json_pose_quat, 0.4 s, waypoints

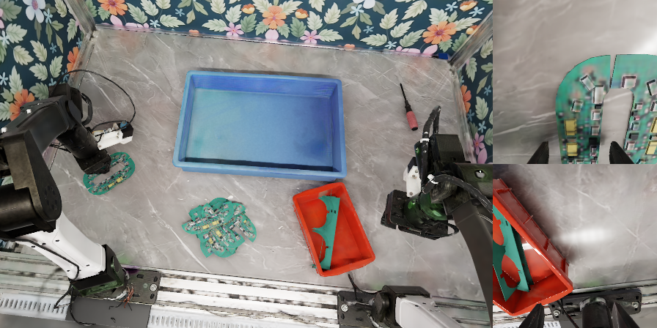R 170 -291 153, -1 0 -100, -17 -99 0, 49. L 286 415 21, -1 -1 -100, -74 -67 2, 46. Camera -10 16 824, 38 2 -92, 10 -99 2
{"right": {"position": [0.170, -0.291, 0.153], "rotation": [0.000, 0.997, -0.083, -0.004], "gripper": 0.049}, "left": {"position": [0.286, 0.415, 0.021], "rotation": [0.007, 0.913, -0.408, -0.005], "gripper": 0.046}}

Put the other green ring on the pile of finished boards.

{"right": {"position": [0.169, -0.291, 0.153], "gripper": 0.050}, "left": {"position": [0.283, 0.413, 0.004], "rotation": [0.006, 0.912, -0.410, -0.007], "gripper": 0.048}}
